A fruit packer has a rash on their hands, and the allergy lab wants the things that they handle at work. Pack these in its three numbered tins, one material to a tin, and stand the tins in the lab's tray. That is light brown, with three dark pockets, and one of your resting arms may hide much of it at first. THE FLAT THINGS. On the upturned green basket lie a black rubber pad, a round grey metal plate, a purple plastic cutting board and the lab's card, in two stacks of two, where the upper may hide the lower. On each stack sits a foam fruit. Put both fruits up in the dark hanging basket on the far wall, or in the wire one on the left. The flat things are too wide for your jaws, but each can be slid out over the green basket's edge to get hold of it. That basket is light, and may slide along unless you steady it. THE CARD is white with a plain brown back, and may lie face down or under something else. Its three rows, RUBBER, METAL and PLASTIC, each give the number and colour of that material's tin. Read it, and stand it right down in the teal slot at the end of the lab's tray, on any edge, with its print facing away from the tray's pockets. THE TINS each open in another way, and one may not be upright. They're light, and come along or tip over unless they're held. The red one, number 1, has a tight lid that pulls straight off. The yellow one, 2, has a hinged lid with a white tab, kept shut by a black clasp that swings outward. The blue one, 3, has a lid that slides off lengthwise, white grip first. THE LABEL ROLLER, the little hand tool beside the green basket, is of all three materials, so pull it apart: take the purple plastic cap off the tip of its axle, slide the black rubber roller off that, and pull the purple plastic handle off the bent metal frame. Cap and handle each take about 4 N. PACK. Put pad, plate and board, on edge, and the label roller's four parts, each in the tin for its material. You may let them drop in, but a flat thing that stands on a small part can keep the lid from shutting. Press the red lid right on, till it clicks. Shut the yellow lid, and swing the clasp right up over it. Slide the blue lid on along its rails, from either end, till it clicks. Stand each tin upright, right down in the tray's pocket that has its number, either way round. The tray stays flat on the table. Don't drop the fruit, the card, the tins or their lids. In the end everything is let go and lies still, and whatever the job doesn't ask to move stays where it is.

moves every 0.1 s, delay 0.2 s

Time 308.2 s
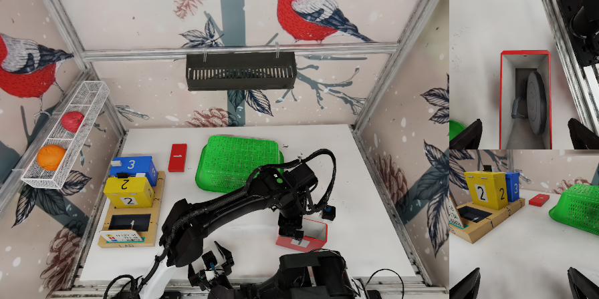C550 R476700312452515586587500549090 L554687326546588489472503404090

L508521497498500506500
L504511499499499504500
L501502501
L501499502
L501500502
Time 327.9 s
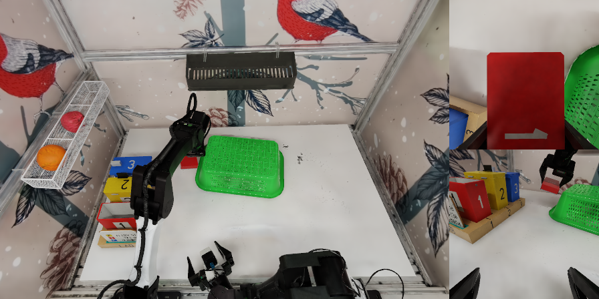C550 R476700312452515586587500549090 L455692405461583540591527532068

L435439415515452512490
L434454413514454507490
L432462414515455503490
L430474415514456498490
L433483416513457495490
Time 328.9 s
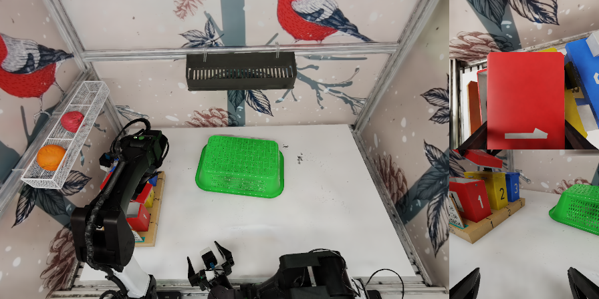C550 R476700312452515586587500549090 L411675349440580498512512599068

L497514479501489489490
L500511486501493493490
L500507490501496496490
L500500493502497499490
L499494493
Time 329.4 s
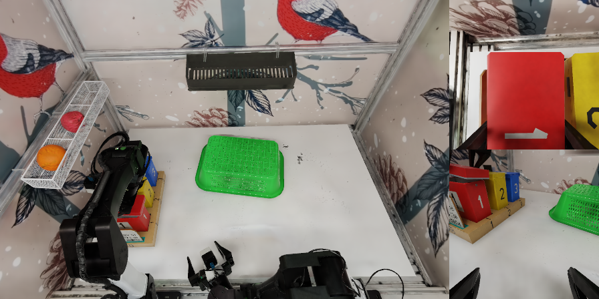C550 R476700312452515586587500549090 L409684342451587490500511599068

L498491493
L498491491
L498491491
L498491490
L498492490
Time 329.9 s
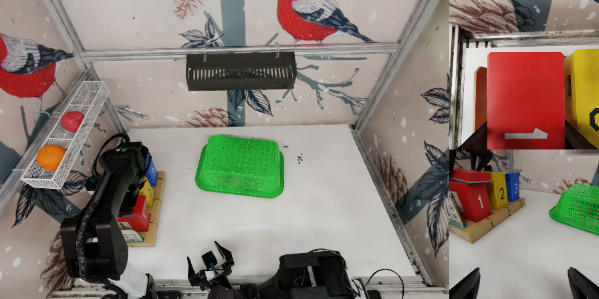C550 R476700312452515586587500549090 L409684343451587492499509600068

L498495491
L499498494
L499499497
hold
hold
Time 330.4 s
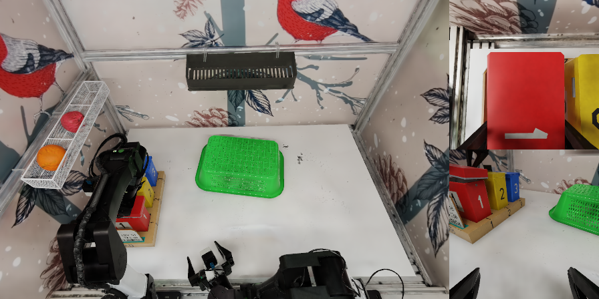C550 R476700312452515586587500549090 L409682341451587491498509600068

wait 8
L499502502
L499504501
L499506501
L500508501
L499509500
L499510499
L499511497
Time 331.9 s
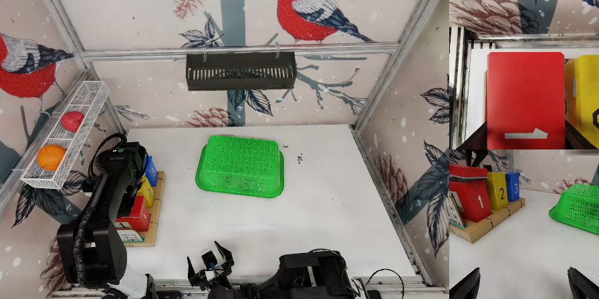C550 R476700312452515586587500549090 L408682341451587492497508600068

L499511497
L498510497
L496508498500501500490
L494508498501501499490
L492508499
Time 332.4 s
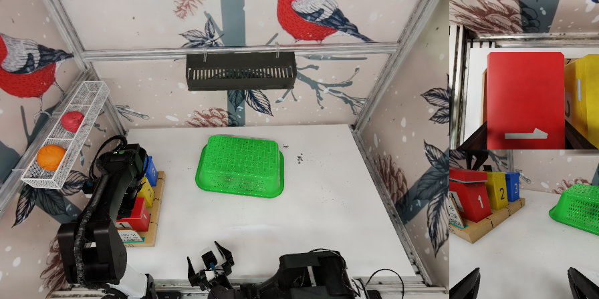C550 R476700312452515586587500549090 L408684340452587491496509600068

L495508499504502498490
L498508500506502497490
L499509500507502496490
L499511500507502496490
L499515501505502497490
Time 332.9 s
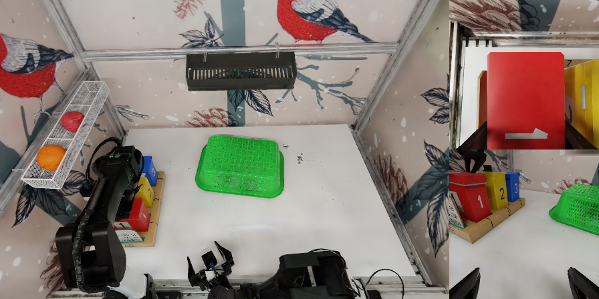C550 R476700312452515586587500549090 L406686340454589494497506600068

L500518501503502498490
L501520501
L502521501502501498490
L502517500502501495490
L502517500501501492490
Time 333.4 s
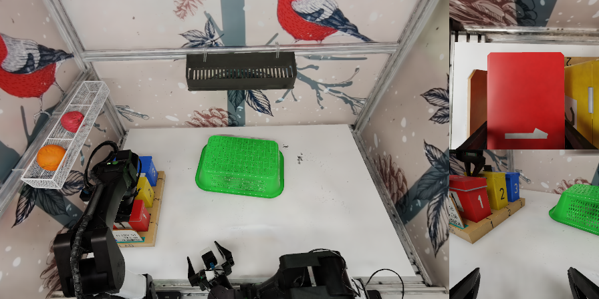C550 R476700312452515586587500549090 L406690340457590499497500600068

L503517500500501492490
L503517500499501493490
L504517500499500497490
L503517500499500501490
L503517500499500504490
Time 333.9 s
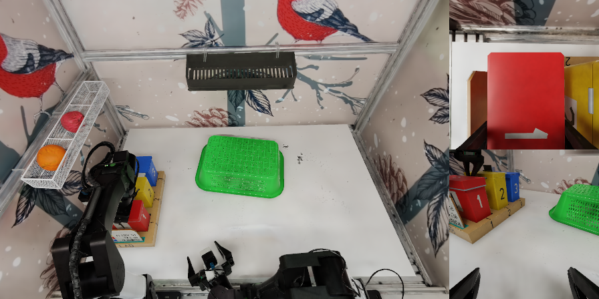C550 R476700312452515586587500549090 L406689340458591500498499600068

L502517500498500507490
L501516499499499505490
L500516499499499504490
L500512499499499499490
L501508499499499494490
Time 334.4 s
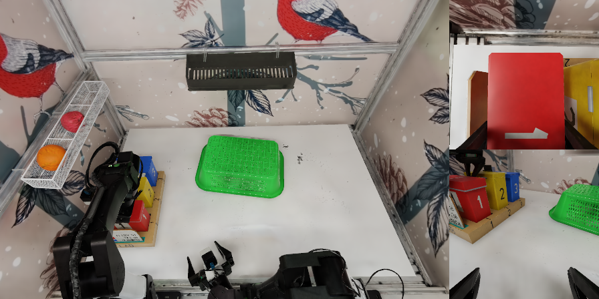C550 R476700312452515586587500549090 L406690340453588500498499600068

L502508500499500494490
L503508501500500494490
L503509501500500496490
L504509501500500496490
L504509501500500496490
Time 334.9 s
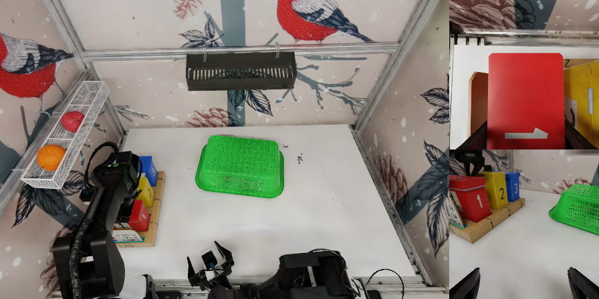C550 R476700312452515586587500549090 L406689340454589500498499600068

L503509502500500496490
L503509501500500496490
L503509501500500496490
L503508501500500496490
L503509501500500496490
L503509501500500497490
L503509501500500497490
L503509501500500497490
L503506501500500496490
L503503501500500496490
L503503501500500497514
L503504501500500497513
L504504501500500497512
L503502502
L503501502
L502500501
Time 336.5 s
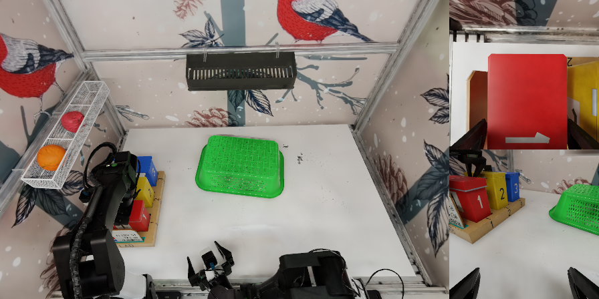C550 R476700312452515586587500549090 L406690340457590499498500600079

L507490501
L511479501
L514465501
L516457499
L512462494
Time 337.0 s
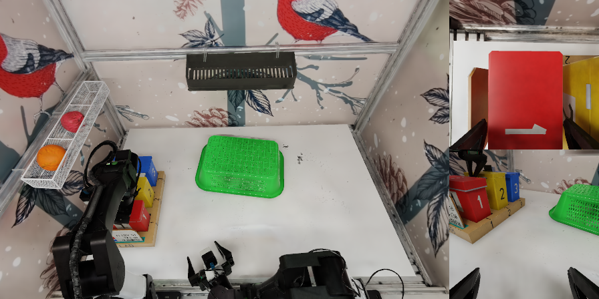C550 R476700312452515586587500549090 L408686341458591501498498600079

L507469490496499500500
L503484488494499500500
L502492490495499500500
L502498492496500500500
L502498495
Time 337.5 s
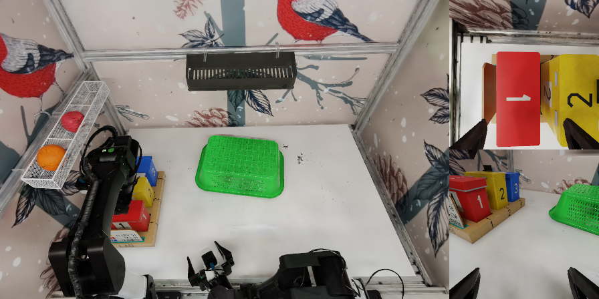C550 R476700312452515586587500549090 L411675341458591501498497600079

L502498496
L502498497
L501498498
L501498499
L500498500
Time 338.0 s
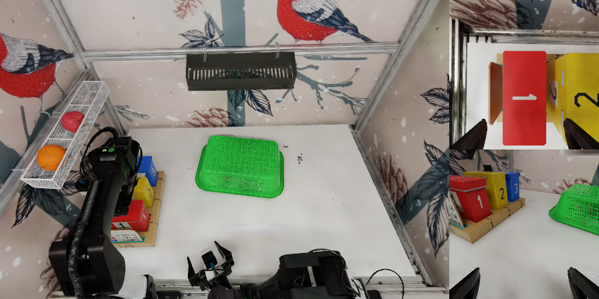C550 R476700312452515586587500549090 L411675340458591499498500600079

hold
hold
hold
hold
hold
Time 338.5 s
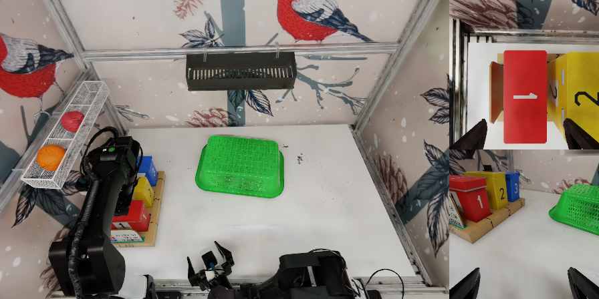C550 R476700312452515586587500549090 L411674340458591499498500600079

hold
hold
hold
hold
hold
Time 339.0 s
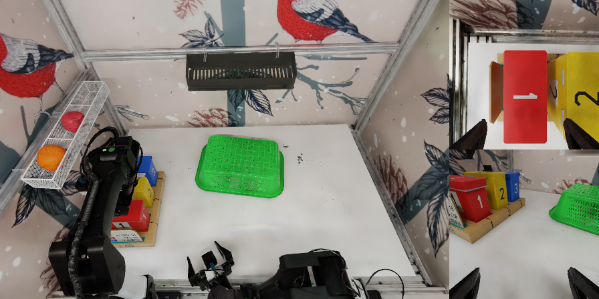C550 R476700312452515586587500549090 L411674340458591499498500600079

hold
hold
hold
hold
hold
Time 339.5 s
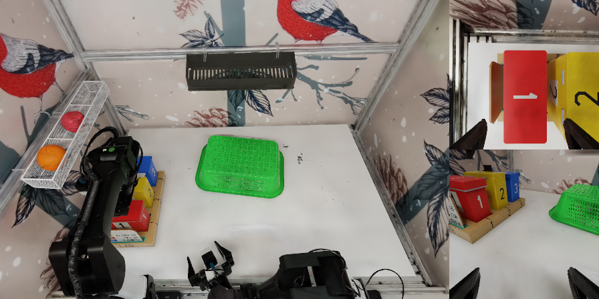C550 R476700312452515586587500549090 L411674340458591499498500600079

done
